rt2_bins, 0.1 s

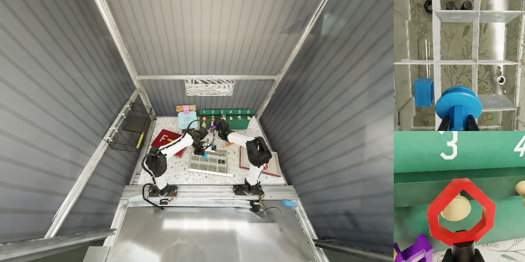R 505 -174 161, 89 -21 -40, -19 -98 9, 16. L 225 11 137, -7 -32 -95, -99 16 2, 16. Camera -147 49 897, 61 1 -79, -1 -100 -2

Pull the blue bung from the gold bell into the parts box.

0 128 128 128 128 129 128 255 128 128 126 130 128 128 255
